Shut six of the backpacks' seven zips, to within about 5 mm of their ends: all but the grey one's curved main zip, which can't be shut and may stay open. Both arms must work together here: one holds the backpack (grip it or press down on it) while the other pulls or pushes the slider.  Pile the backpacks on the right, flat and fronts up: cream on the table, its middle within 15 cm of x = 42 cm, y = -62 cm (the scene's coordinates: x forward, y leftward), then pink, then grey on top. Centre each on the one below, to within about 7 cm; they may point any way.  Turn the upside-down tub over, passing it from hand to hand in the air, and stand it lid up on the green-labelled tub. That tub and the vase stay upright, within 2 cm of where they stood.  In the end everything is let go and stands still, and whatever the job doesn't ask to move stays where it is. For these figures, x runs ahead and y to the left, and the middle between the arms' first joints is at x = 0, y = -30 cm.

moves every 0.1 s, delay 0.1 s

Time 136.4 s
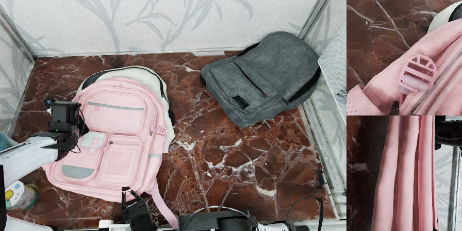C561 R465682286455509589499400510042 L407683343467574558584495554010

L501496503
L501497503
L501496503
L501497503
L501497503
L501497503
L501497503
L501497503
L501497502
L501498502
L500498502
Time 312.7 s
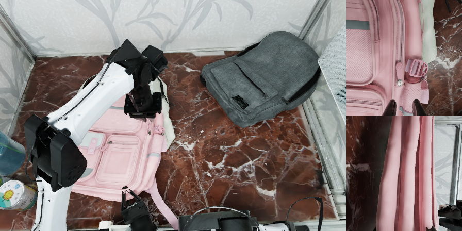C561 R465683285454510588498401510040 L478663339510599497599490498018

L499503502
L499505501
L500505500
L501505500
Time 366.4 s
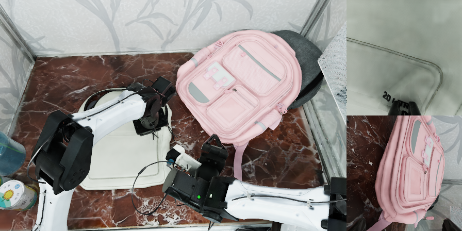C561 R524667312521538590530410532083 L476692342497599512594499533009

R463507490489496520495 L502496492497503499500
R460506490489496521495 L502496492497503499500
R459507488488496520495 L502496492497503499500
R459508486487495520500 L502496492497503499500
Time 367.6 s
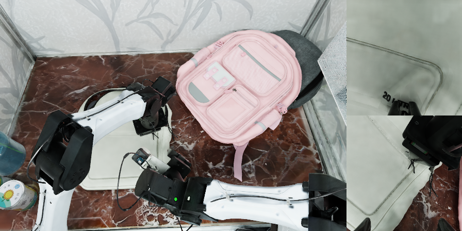C561 R488673303475565572571462559072 L476692342497599512594498533009

R462514483489495516500 L502496492498502500500
R466514484490495514500 L502496492498503500500
R469514484490495512500 L502496492498503499500
R471511484491496512500 L502496493498502499500
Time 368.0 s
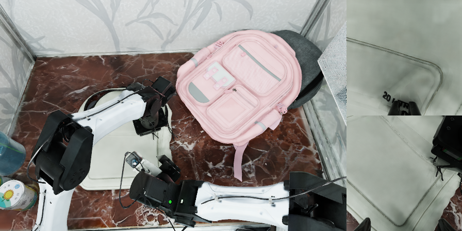C561 R480677299464567565574478564072 L476692342497599512594498533009

R473510484492496511500 L502496492498502500500
R476510485493496509500 L502496492498503500500
R480509488494496507500 L502496492498503500500
R485507490496497504500 L502496492498502499500
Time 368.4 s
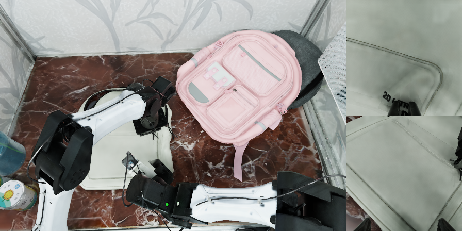C561 R474679296455567559574491566072 L476692342497599512594498533009

R488507491496497503500 L502496493498502499500
R488508490496497502500 L502496492498503499500
R488508490496497503500 L502496492498503500500
R487509490496497502500 L502496492498502500500
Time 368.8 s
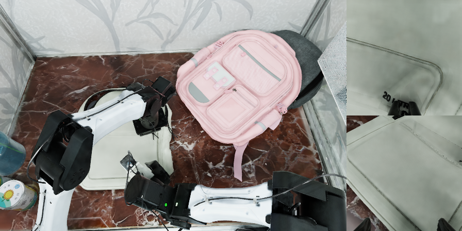C561 R471680295452567557574496567072 L476692342497599512594498533009

R488509490496497503500 L502496492498502500500
R490508491497497501500 L502496492498503500500
R492507492498497500500 L502496492498503499500
R495506493 L502496492498502499500
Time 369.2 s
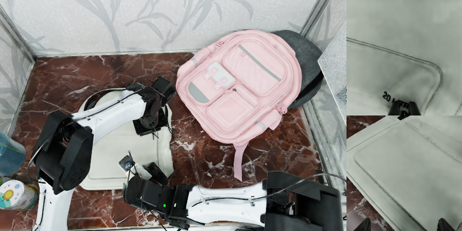C561 R469680294449567555573500568072 L476692342497599512594498533009

R496507494 L502496492498502500500
R496507494 L502496492498503500500
R496507494 L502496492498503500500
R497506495 L502496492498502499500
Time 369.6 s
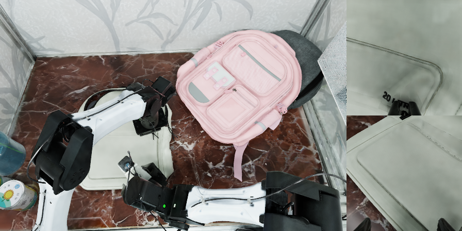C561 R469681293449567554573500569072 L476692342497599512594498533009

R498503498 L502496492498502500500
L502496493498503500500
L502496493498503500500
L502496493498502499500
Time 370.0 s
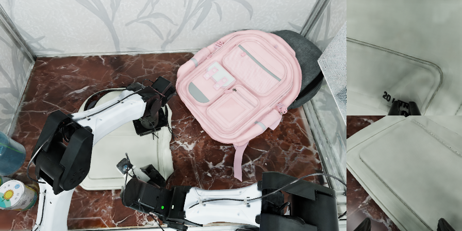C561 R468681292449567553572500570072 L476692342497599512594498533009

L502496493498502499500
L502496492498503500500
L502496492498503500500
R497504504 L502496492498503500500
R493507508 L502496492498502499500
R484512517500498500500 L502496492498502499500
R479513521500497501500 L502496492498503500500
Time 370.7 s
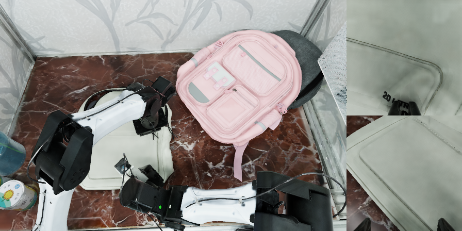C561 R466684293449569552571500570072 L476692342497599512594498533009

R478512524501496502500 L502496492498503500500
R483505518501496502500 L502496492498502500500
R486504512502496502500 L502496492498502500500
R489505510502497502500 L502496492498503500500
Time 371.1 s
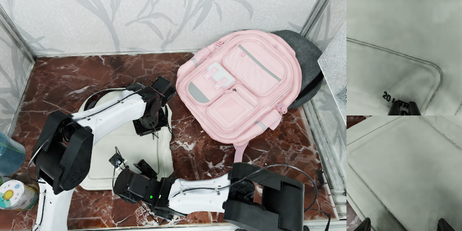C561 R461689298448570550569500572072 L476692342497599512594498533009

R490508510502498502500 L502496493498502500500
R493509510 L502496492498502499500
R495504509 L502496492498502500500
R496502507 L502496493498502500500
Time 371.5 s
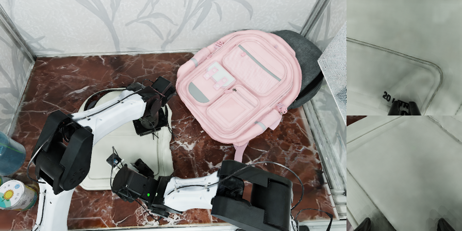C561 R458692299447569549568500573072 L476692342497599512594498533009

R499505506 L502496493498502500500
R500507505 L502496492498503499500
R501508505 L502496493498503499500
R502509504 L502496492498502500500
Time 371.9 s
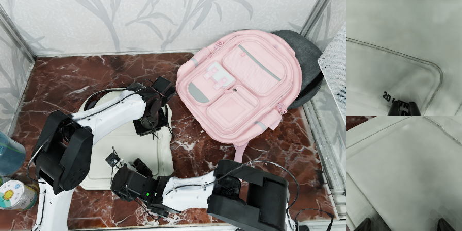C561 R457693300445567550568501573072 L476692342497599512594498533009

R503510504 L502496492498502500500
R505510504 L502496493498502500500
R506510503 L502496493498502500500
R506510503 L502496492498503499500
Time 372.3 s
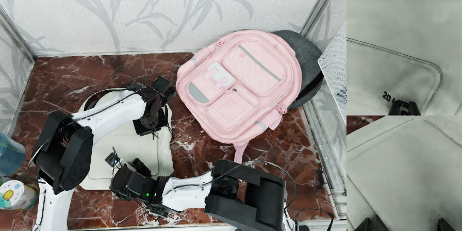C561 R456693300444566550568502573072 L476692342497599512594498533009

R507510503 L502496492498503499500
R507510503 L502496492498503500500
R507510503499500497500 L502496492498502500500
R507510502499500497500 L502496492498503500500
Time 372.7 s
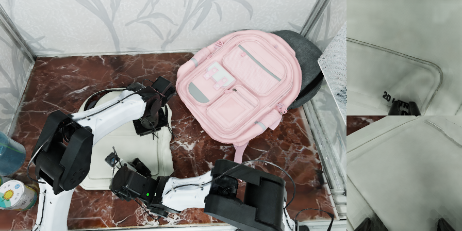C561 R456693300444566550568502574072 L476692342497599512594498533009

R507510502499500497500 L502496492498503500500
R507509501500500497500 L502496493498502499500
R508509500500501496500 L502496493498502499500
R508509500500501496500 L502496492498503500500
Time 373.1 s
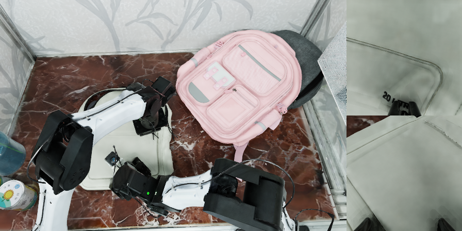C561 R455693301443566549567503574072 L476692342497599512594498533009

R508509500499501496500 L502496492498503500500
R508509500499501496500 L502496492498502500500
R507509500499501496500 L502496493498502499500
R507509500499501496500 L502496492498503500500
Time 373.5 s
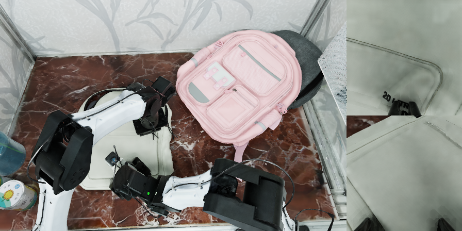C561 R456693301443565549567503574072 L476692342497599512594498533009

R507508500499501496500 L502496492498503500500
R507508500499501496500 L502496493498502500500
R506507500500501497500 L502496492498502500500
R506507500500501497500 L502496492498503500500
R506506500500501497500 L502496493498503500500
R505506500499501497500 L502496493498503499500
R505506500499501497500 L502496493498502500500
R505506500499501497500 L502496492498502500500
R505506500500500497500 L502496493498502500500
R505506500500501497500 L502496493498502500500
R505506500499501497500 L502496492498503500500
R505506500499501497500 L502496492498503500500
R505506500499500497500 L502496493498502499500
R505506500500500497500 L498496493498502500500
R505506500500501497500 L494496492498502500500
R505506500499501497500 L484496492498503500500
R505506500499501497500 L473496491498503500500
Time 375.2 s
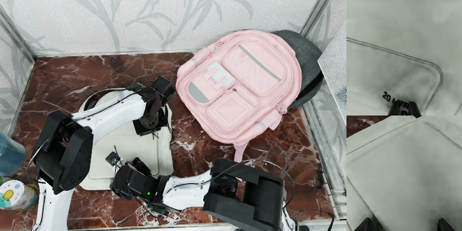C561 R456693301443565550567503574072 L476692342498599513594498533009

R505506500499501497500 L464495490497503500500
R505506500499500497500 L459495491497503501500
R505506500500500497500 L458495491497503501500
R505506500500500497500 L457495491498504502500
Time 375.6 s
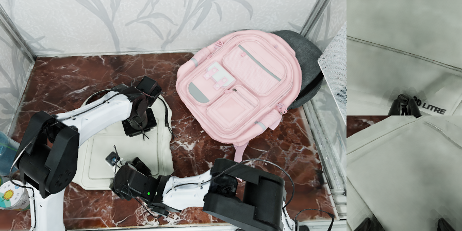C561 R456693301443565550567503574072 L465691341500599511594496534009

R505506500499501497500 L456495492499504502500
R505506500499500497500 L455495493499504503500
R505506500499500497500 L455495493499504503500
R505506500499500497500 L454495494499504504500
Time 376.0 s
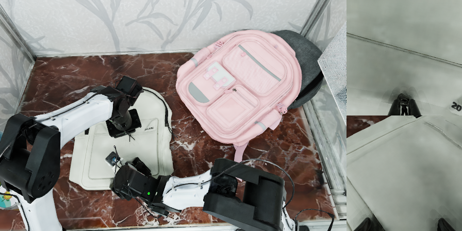C561 R456693301443565550567503574072 L453691340502599510594495534009

R505506499499501497500 L455495494500504504500
R505506499499500497500 L458495495500504504500
R505506500499501497500 L464496496501504505500
R505506500499500497500 L469496496501504505500
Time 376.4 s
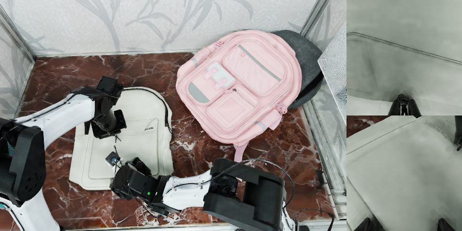C561 R456693301443565550567503574072 L443690339503600509594495534009

R505506500500500497500 L473496497502503505500
R505506500500500497500 L475496497502503505500
R505506500499501497500 L478496498502503505500
R505506500499501497500 L479496498501503505500
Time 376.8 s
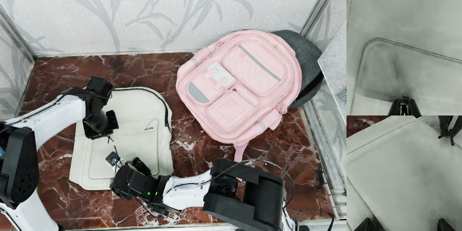C561 R456693301443565550567503574072 L438690338503600509594495534009

R505506499499500497500 L482496498501503505500
R505506500499500497500 L481496498502503505500
R505506500499500497500 L480496498502503505500
R505506499500500497500 L481496498502503505500
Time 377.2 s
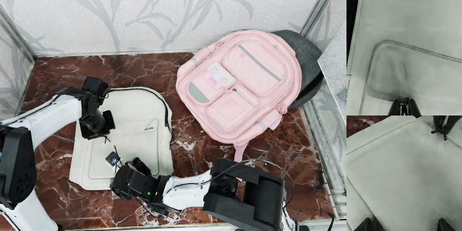C561 R456693301443565550567503574072 L435690338503600508594494533009

R505506500499501497500 L484496499502503505500
R505506500499501497500 L487496499502503505500
R505506500499500497500 L488497499502503506500
R505506500499500497500 L488497499502503506500
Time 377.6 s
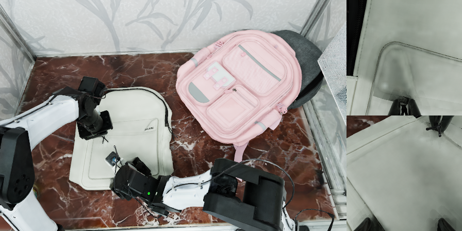C561 R456693301443565550567503574072 L434690338503600508594494533009

R505506499499500497500 L488496499502503506500
R505506500499500497500 L488496499502503505500
R505506500499500497500 L489497499502503505500
R505506499499500497500 L488497499502502505500
R505506499499500497500 L488496499502502506500
R505506500499500497500 L488496499502502506500
R505506500499500497500 L488496499502502506500
R505506499499500497500 L489496499502502506500
R505506499499500497500 L489496499502502505500
R505506500499500497500 L489496499502502505500
R505506499499500497500 L489496499502502505500
R505506499499500497500 L485496499502502506500
R505506499499500497500 L482496499502502506500
R505506499499500497500 L483496499502502506500
R505506500499500497500 L484496499502502506500
R505506500499500497500 L485497498502502506500
R505506499499500497500 L485496498502502506500
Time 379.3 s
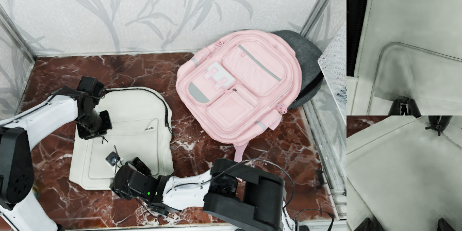C561 R456693301443565550567503574072 L434690338504600508594493533009

R505506500499500497500 L484497498502502506500
R505506499499500497500 L484497498502502506500
R505506499499500497500 L484496498502502506500
R505506499499500497500 L484497498502502507500
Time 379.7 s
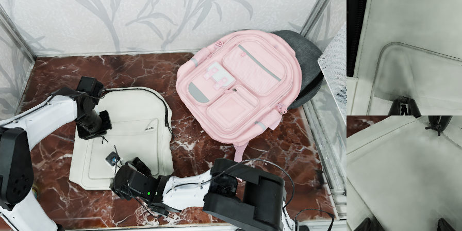C561 R456693301443565550567503574072 L434690338505600508594492533009

R505506499499500497500 L484497498502502507500
R505506500499500497500 L484497498502502507500
R505506499499500497500 L484496498502502507500
R505506499499500497500 L484497498501502507500
R505506499499500497500 L484497498501502507500
R505506499499500497500 L490498499501502507500
R505506499499500497500 L496500499501502507500
R505506499499500497500 L495500499501502507524
R505506500499500497500 L494500500501501507524
R505506499499500497500 L492499500502501507515
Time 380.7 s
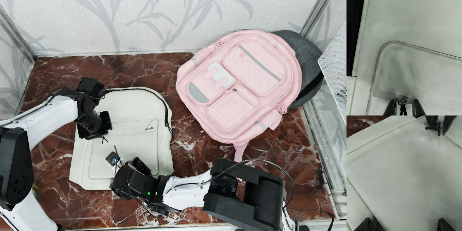C561 R456693301443565550567503574072 L435692336504600505595494532031

R505506499499500497500 L492491507505500506500
R505506499499500497500 L492491507505500506500
R505506499499500497500 L492491507506500506500
R505506499499500497500 L493485507505504506500
R505506499499500497500 L493478507504508505500
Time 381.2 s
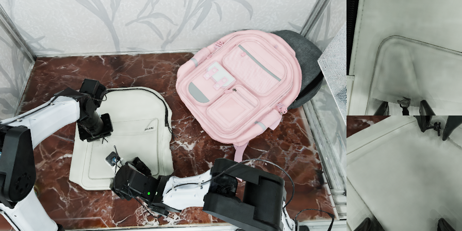C561 R456693301443565550567503574072 L434692336503600505595496531031

R505506500499500497500 L496467507503515504500
R505506499499500497500 L500455508503521503500
R505506499500500497500 L515454510504524501500
R505506499499500497500 L529457509504525501500
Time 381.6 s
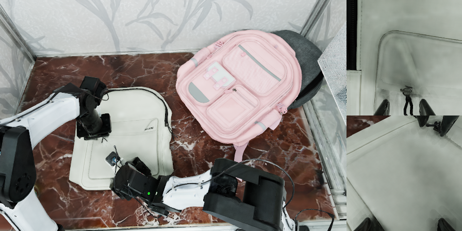C561 R456693301443565550567503574072 L435687335500600499599500515032

R505506499499500497500 L529465510506519500500
R505506499499500497500 L534472511506516499500
R505506499499500497500 L535479512505514499500
R505506499499500497500 L536482514505512498500
